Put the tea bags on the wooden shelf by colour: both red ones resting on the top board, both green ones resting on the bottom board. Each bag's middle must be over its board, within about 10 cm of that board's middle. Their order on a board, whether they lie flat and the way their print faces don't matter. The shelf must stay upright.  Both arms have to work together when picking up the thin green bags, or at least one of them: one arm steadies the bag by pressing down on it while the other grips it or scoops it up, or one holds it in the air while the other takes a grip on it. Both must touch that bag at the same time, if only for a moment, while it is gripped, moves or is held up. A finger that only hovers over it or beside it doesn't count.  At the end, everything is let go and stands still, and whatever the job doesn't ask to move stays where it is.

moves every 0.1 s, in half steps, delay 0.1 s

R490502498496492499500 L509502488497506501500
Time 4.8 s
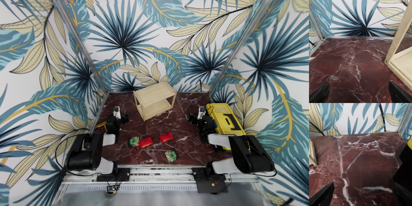C551 R590678359505537593600502494093 L435676359496530595600500504093

R483504495493486495500 L519504478494514500500
R458506488485466490482 L544510448484532502480
R438504482481448484482 L564512424480548503480
R411502474475424477489 L589522393469566507489
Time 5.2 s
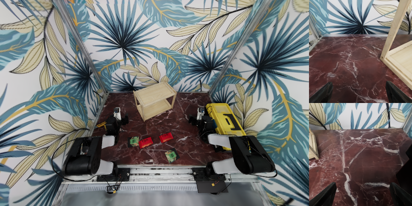C551 R587681357499543590600499501081 L438676355503532595600500497079

R393504467472406472500 L609540371460580510500
R382512450469394471500 L622556352453590516500
R377518435469388471500 L629568340447594520500
R378522418470382473500 L631576330445596526500
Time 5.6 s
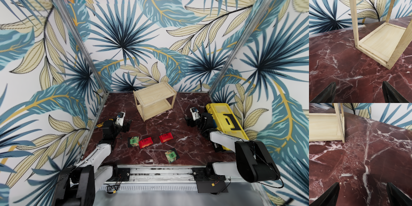C551 R574681354471556577591490541075 L452675340531543585593505463074

R376520406470378478500 L630572325448598529500
R380522395471376480500 L612554340456590530500
R384528384470376484500 L595538355465582529500
R391524374472376489500 L566526386475562525500
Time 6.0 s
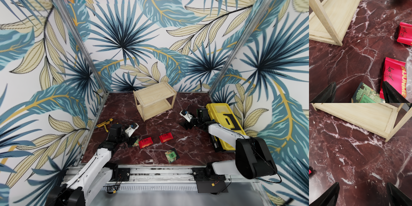C551 R557683345444570545553489584075 L473684316557565551564504424074

R397516368474378494500 L545518412483546521500
R409508370477386498500 L519508452490526515500
R420500376480394501500 L504500478496512509500
R442496396483418504500 L498494493499504504500
